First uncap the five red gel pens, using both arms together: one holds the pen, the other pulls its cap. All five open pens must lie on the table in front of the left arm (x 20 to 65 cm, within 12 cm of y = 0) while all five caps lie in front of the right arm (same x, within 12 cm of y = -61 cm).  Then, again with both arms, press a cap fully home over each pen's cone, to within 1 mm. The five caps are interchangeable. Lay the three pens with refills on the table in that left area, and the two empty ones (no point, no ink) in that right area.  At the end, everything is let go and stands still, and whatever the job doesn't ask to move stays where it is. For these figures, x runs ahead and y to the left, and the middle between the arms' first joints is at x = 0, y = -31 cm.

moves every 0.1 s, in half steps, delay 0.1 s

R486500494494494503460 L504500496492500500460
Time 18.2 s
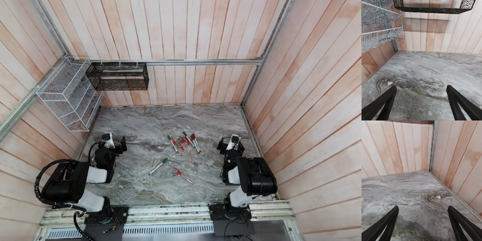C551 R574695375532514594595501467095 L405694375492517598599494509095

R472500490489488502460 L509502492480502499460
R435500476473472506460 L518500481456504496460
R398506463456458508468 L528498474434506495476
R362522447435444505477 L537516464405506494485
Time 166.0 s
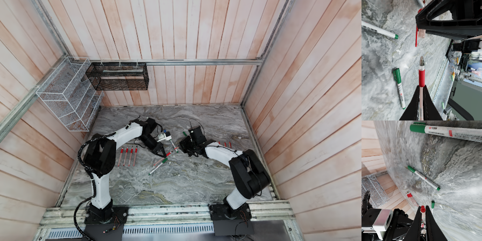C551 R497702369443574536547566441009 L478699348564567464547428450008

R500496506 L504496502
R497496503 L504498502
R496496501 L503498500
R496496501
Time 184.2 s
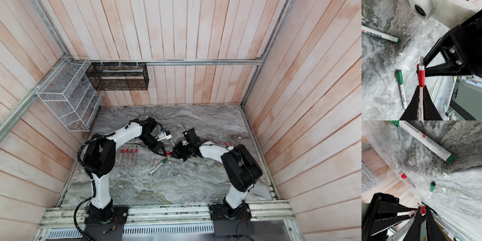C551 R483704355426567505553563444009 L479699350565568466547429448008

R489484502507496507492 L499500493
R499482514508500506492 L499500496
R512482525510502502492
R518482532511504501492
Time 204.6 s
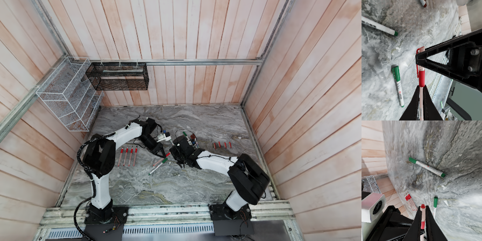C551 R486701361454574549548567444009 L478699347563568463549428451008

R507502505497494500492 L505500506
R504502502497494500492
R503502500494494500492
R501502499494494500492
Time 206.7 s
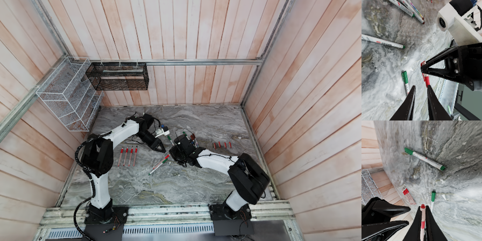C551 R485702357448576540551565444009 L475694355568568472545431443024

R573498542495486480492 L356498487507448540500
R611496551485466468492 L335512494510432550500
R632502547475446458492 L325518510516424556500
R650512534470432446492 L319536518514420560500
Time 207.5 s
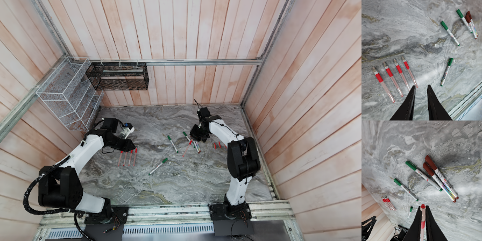C551 R519701381468594515585535461009 L430695359537588528591471471024

R666556484472422431492 L351602511499432552500
R637576478476436441492 L395572512498450540500
R609588480481450452492 L429554505496462528500
R572580481487468468492 L456540496492474518500
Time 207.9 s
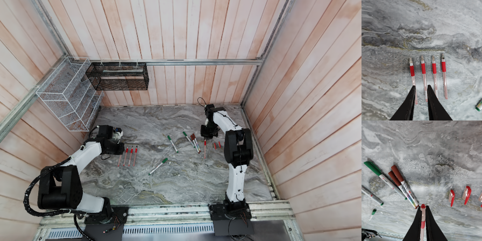C551 R539710383492600499599508490009 L412706362510592539600492494024

R546572482491480478492 L469534487488478511500
R531554483494488484492 L476532479485482508500
R523538487495494486492 L478532476484482506500
R522524485495498488492 L479534473483484505500
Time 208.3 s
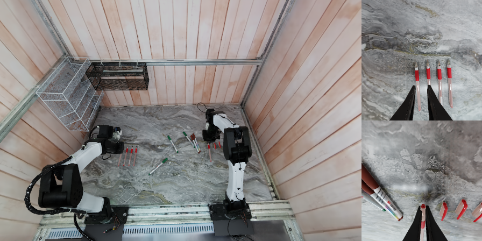C551 R543720382499600497600501500009 L411707365506590542600495497024

R522518483493498490492 L480534472481484506500
R521516478491500490492 L483530472483486505500
R521516476491500490492 L488520478487490504500
R520514474489500488492 L494510484491494502500
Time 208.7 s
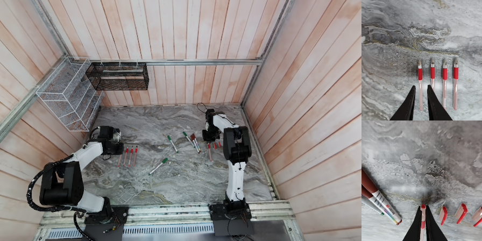C551 R543720383499600499600501501009 L409710363502592538600497503024

R521514476489500488492 L498504491
R518512478491500490492 L502502496
R512508481492500494492
R508504485494500497492
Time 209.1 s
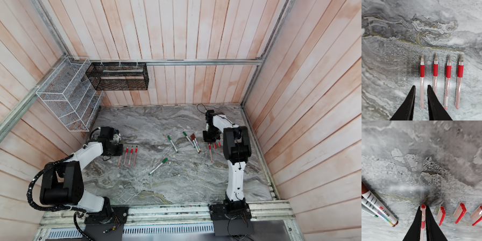C551 R545722382503600497600497501009 L408711361500594535600498505024

R503502492 L503498503
L503498503
L503498503
L503498503
L503498503
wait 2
R500490497501500501516
R500480500504500502516
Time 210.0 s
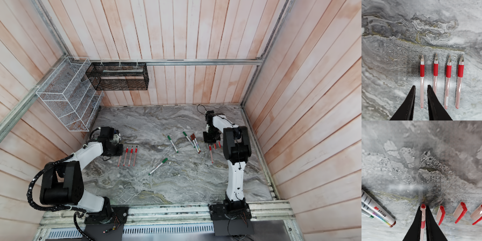C551 R545722381504600495600496502010 L408711361500594535600498505024

R500470500507500502514
R500460503510500502500
R500442506511500501500
R499424511511500501500
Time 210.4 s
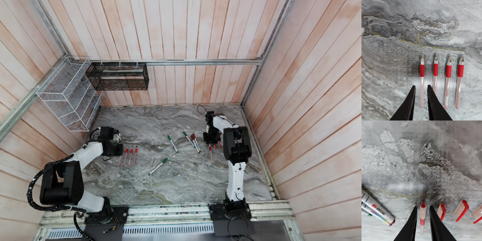C551 R546722379504600494600496502024 L408711361500594535600498505024

R518426511520500501500
R538432515527500503500
R546456512530498503500
R546482515528498501500
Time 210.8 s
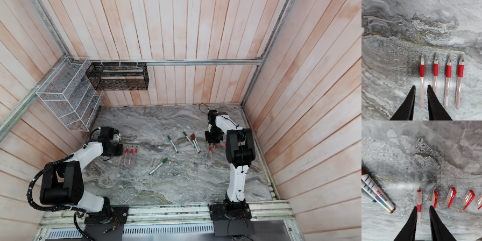C551 R549716377504600497600496502024 L408711361500594535600498505024

R523492525525496501500
R507488531523496501500
R497474538523496501500
R496470534520498501500
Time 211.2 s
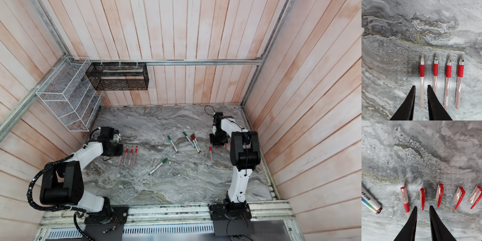C551 R554718375504600500600496502024 L408711361500594535600498505024

R496470528517498501500
R497470527515500502500
R497472524514500501500
R496480520511500501500
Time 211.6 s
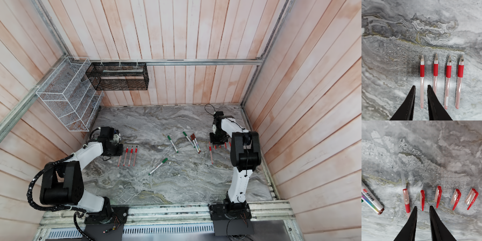C551 R554716377504600505600496502024 L408711361500594535600498505024

R497488514506500500500
R498494510
R498496507
hold
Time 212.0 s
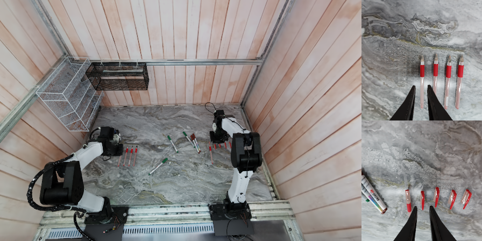C551 R554714379503600508600496502024 L408711361500594535600498505024

hold
R499504499
R500504497
R500504497
R500504497
R500504497
R500504497
R500504497
R500504497
R500504497
R500504497
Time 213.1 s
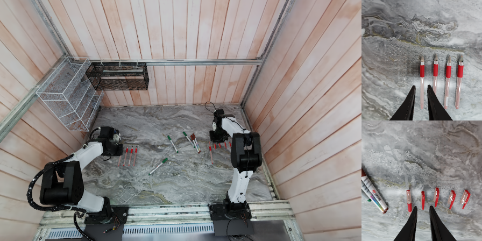C551 R554714379503600509600496502024 L408711362500594535600498505024

R499514499 L500510500497500500500
R499524499494500500500 L503520500494502500500
R499538499490500501500 L501534499489502499500
R499550499486500499500 L501542499486502499500
R500544500489500499500 L501536499486500499500
R500534500492500500500 L501530499489500499500
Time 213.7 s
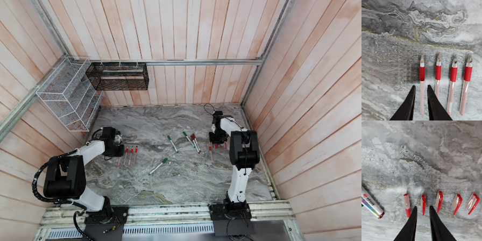C551 R554719379504600503600496503024 L408717362500596529600498505024

R500520500 L500516497494500500500
R500512503 L500510497
R500508503 L502506496
R500506503 L500506494
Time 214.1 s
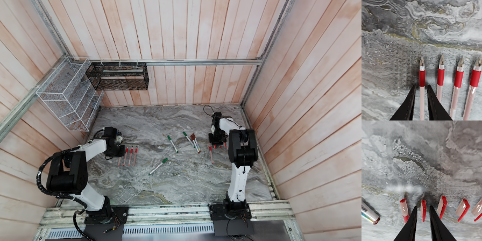C551 R554722378504600500600496503024 L408719362500596527600498505024

R498506504 L500506494
R500506503 L500506492
R500506503 L500506492
R500504503 L500506492
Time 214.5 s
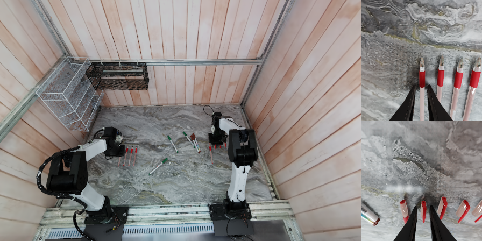C551 R554722379504600500600496503024 L408719362500596527600498505024

L500506492
L500506492
L500506492
L500504492
L500504492
L500504492
L500504492
L502504493
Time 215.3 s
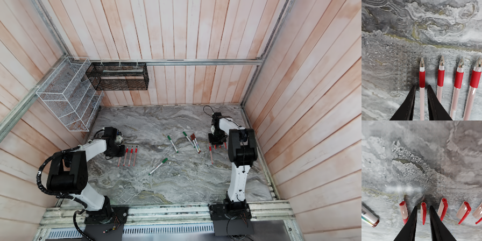C551 R554723379504600500600496503024 L408719362500596527600498505024

L500502494
hold
hold
hold
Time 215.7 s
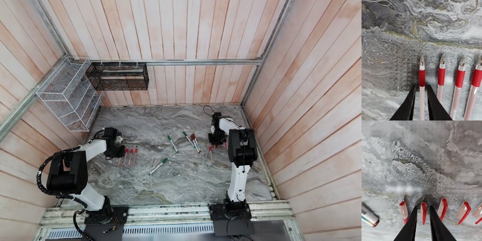C551 R554723379504600500600496503024 L408720361500597526600498505024

hold
R500500500500500500476 L500502500499500499477
R500500500500500500476 L500502500497500500477
R500490500503500500491 L500502500500500500491
R500482500506500500492 L500502500500500500493
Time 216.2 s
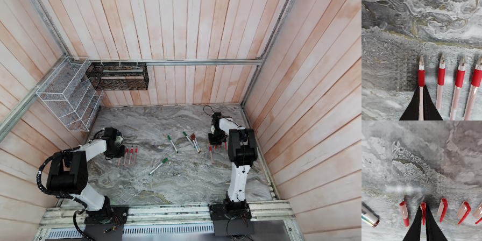C551 R554723379504600500600496503009 L408720361500597526600498505008

R500472500507500502492 L499492501503500500493
R500464500510500502492 L499484501506500500493
R500434500510502502492 L500474503508500500493
R499408499508502500492 L501464501511500501493
R479394495505512509492 L500436503511500501493
R460392488503522519492 L500414506511500501493
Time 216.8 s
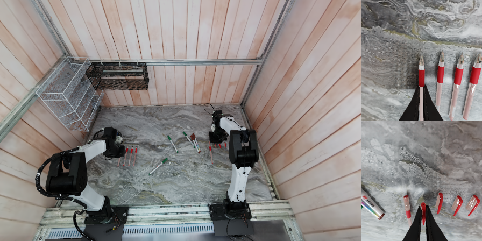C551 R553716380504600503600496502009 L408718361500596527600498505008

R415420472501542537492 L521400505507506493493
R377444460499560552492 L541392506508514488493
R345464457505576568492 L588414496503530473493
R329476461510586577492 L624436482498542462493
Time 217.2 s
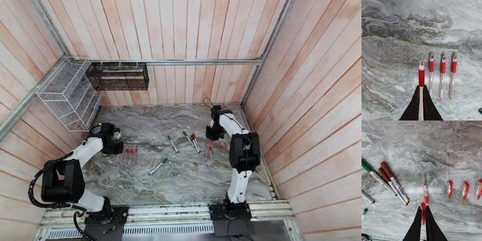C551 R542706379490599506598511484009 L411706361504596529600496501008

R323476475523592582492 L656462472491554451493
R320466498537596582492 L671470471490558444493
R331458510546588574492 L680474475484562441493
R343448521548578567492 L682478475480562440493
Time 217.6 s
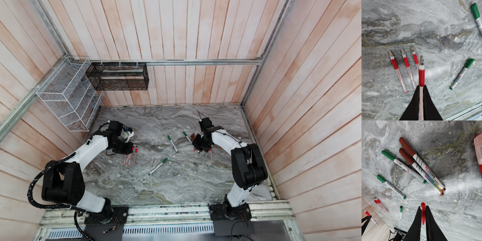C551 R517709367467592520577539449009 L432702356529594518594475477008

R383442528541560552492 L684476476476562441493
R416440530535546538492 L683472472473562441493
R456444532527534527492 L674470471470560446493
R480450529522524518492 L663468468467556449493
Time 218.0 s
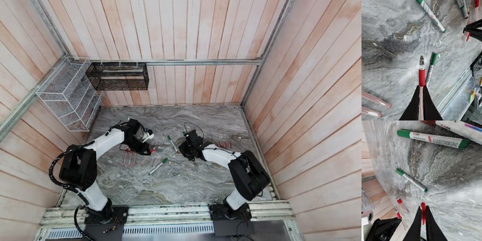C551 R498707365457581539555558440009 L459703353553584492574449455008

R495460524518516514492 L622468470472544458493
R499466517515510511492 L586468470478530466493
R499468514515506508492 L545468475484516477493
R499470511514504506492 L525468486490508483493
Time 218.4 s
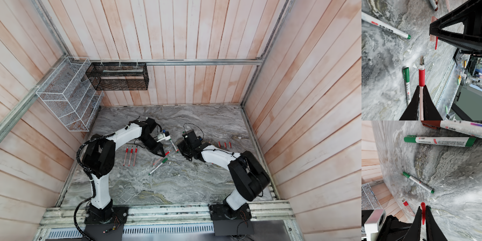C551 R497705367457579544549561438009 L477702350560573469554434448008

R498470510514504506492 L516472494494504487493
R497472508511502506492 L513476496495502488493
R498482507507502505492 L511480498495502488493
R498494504 L511482498495502488493
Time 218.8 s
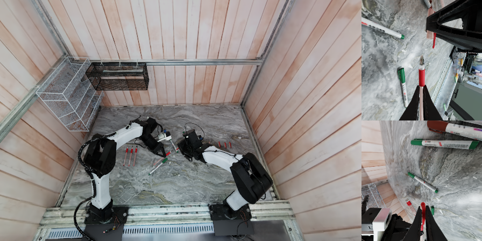C551 R497702368456576549546565440009 L478701349561571466551431449008

L510484499498502491493
L507490499499500493493
L504494499
hold
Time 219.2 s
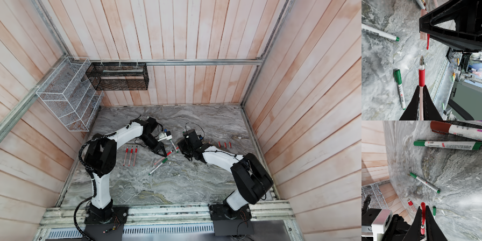C551 R497701369456575550545567440009 L479699349564568464548428449008

hold
hold
hold
hold
hold
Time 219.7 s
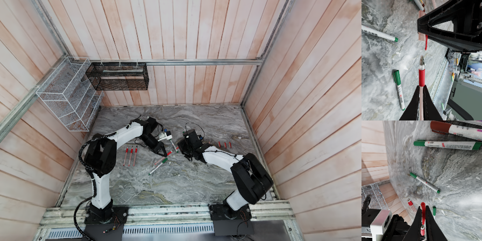C551 R497701369456575550545567440009 L480699349565567464547428450008

hold
hold
hold
hold
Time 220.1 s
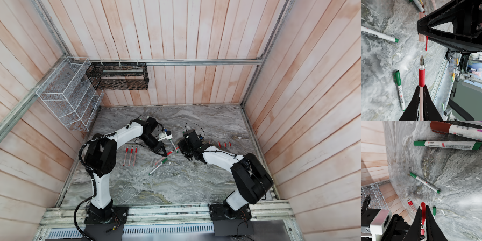C551 R497701369456575550545567440009 L480699349565567465547428449008

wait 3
R496502496500498500492
R490502492500496500492
R480502483500492500492
R473502476500490500492
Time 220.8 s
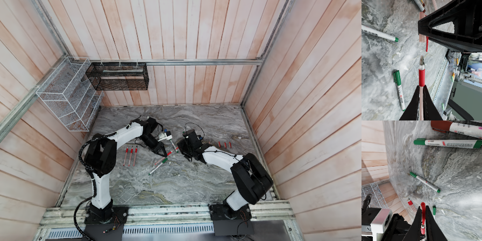C551 R496701368455575549546566441009 L480699349565567464547428449008

R467502473500490500492
R466502471500492500492
R463502469500494500492
R463502469
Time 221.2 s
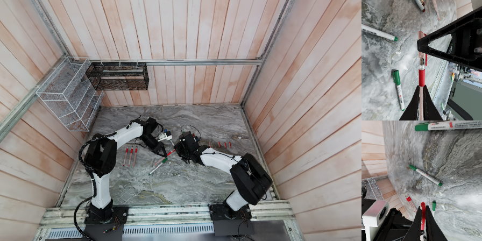C551 R491701364454575548549567444009 L480699349565567464547427450008

R463502469497496503492 L498498504
R459504464494492505492 L500498506
R463506466493488507492 L500500506
R459508464493486507492 L503500506
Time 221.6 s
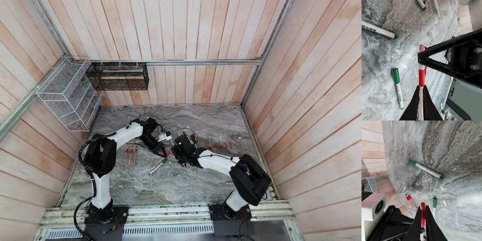C551 R488701361455575549548566443009 L479699348564567463548427451008

R462508467494484508492 L504500507
R463506469494484508492 L505498509
R467504470494484508492 L505498509
R467504470493484507492 L505498509
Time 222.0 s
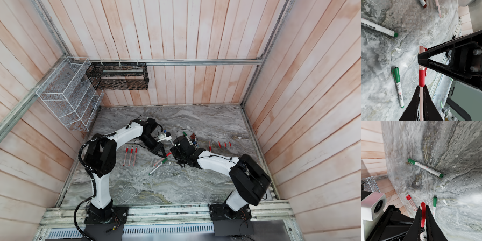C551 R487701360455575549547567442009 L478699348563568463549428451008

R467504470493484507492 L505498509
R467504470493482507492 L507498507
R476504479494486505492 L507498507
R484502485496488504492 L507496507
R497498497499490501492 L508496509
R507496507500494500492 L508494509
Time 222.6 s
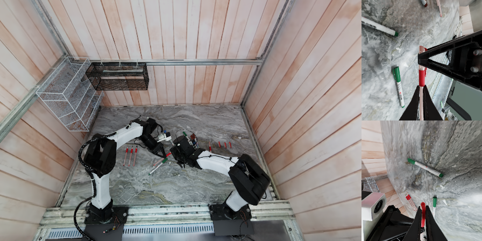C551 R487702360455575549547566442009 L478700348563568463549428451008

R507496507500494500492 L508494509
R507496505500494500492 L505494506
R504498502497494500492 L504496502
R503498500497494500492 L503496500
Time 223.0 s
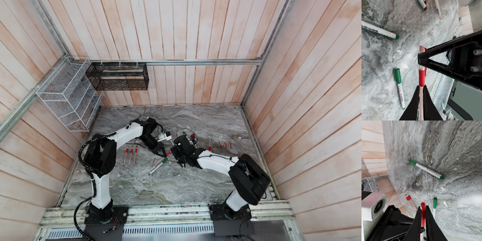C551 R488701361455574550548567443009 L479700348564568464549428450008

R501498499497494500492 L503496500
R501498499497494500492 L503496500
R501498499497494500492 L501496499
hold
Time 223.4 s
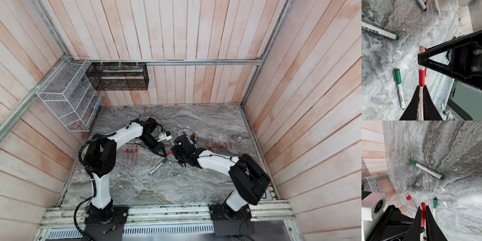C551 R488701361454574549548567444009 L479699349564568464549428450008

hold
hold
hold
hold
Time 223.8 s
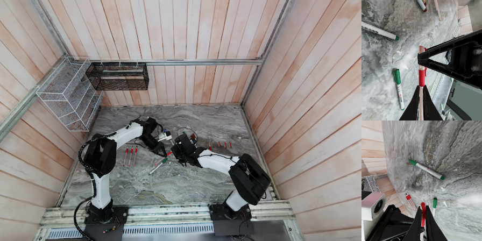C551 R488701362454575548549567444009 L479699349564568464549428451008

hold
hold
L497496500501502501517
L496494501501502501517
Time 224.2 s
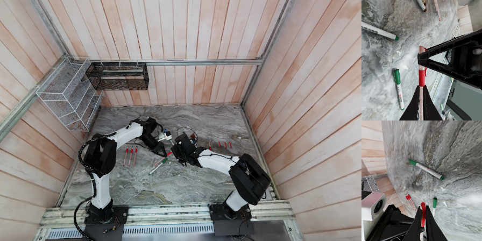C551 R488701361454575548549566444009 L479699349565567464548427451009

L481482509501502501514
R512496519507512499492 L460476501491498508500
R523494531507516496492 L428480498489486515500
R527494532509514495492 L405484494490476522500
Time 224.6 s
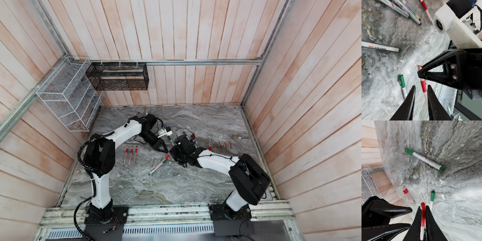C551 R485702357449576540553565445009 L479694354568567470542431442024

R549494539499500487492 L373496488498456534500
R573496547492486480492 L349514489506440546500
R609494560482464465492 L326534496511422560500
R632504559473442449492 L317544512515412567500
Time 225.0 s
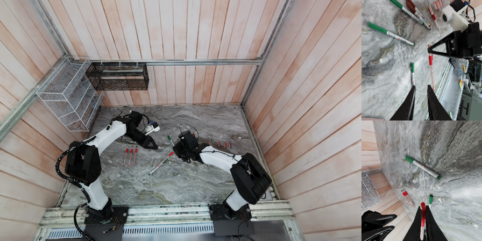C551 R492700363451579537556561445009 L463688356568573490557440444024

R652522545465426435492 L308572523514406571500
R665536523460414426492 L302596526511402574500
R670554502460410420492 L305624523502404574500
R674562496463408418492 L312632522501408572500
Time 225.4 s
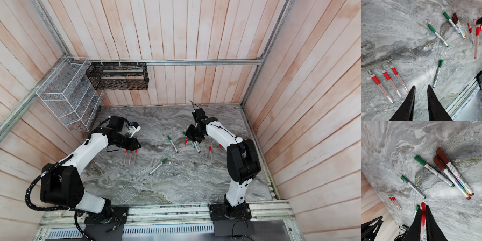C551 R512698380465592518583539460009 L439692359544586526587466465024

R659584488470420422492 L348616517497424559500
R642598487476432430492 L379596507498438548500
R604598481483452448492 L418568499493456534500
R573592488488470463492 L441556489489466524500
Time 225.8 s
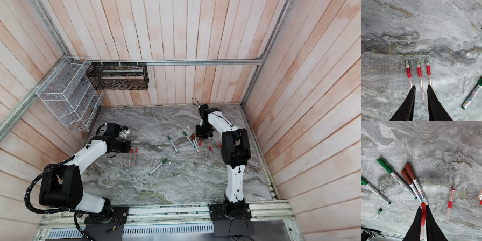C551 R530710382491600500599509491009 L422704364515591539599488491024

R550576487491484476492 L454548479486474518500
R539564492494494481492 L460546474484476515500
R533546492495498483492 L462548467482478513500
R530532492495500483492 L465550464480478513500
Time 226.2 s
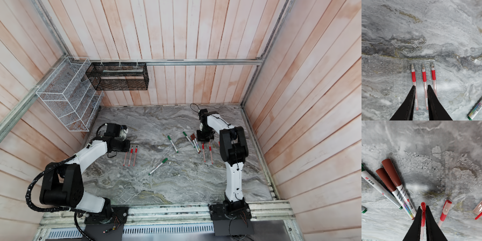C551 R533719381497600498600503502009 L420705366510590543599491494024

R530526489494502484492 L469542466481482512500
R532526485492504485492 L477526478487486509500
R532526485491504484492 L484512485493492507500
R531526483491504484492 L491506490496496504500
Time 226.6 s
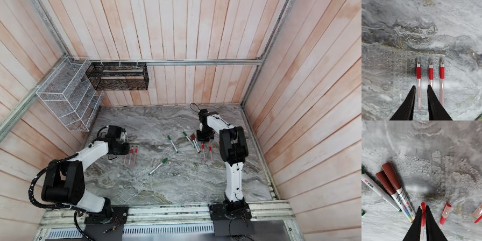C551 R534719382498600499600502503009 L417710363503593537600495502024

R526522484491504487492 L496504493
R520514487493504490492 L499502496
R513506491495504494492
R507500493
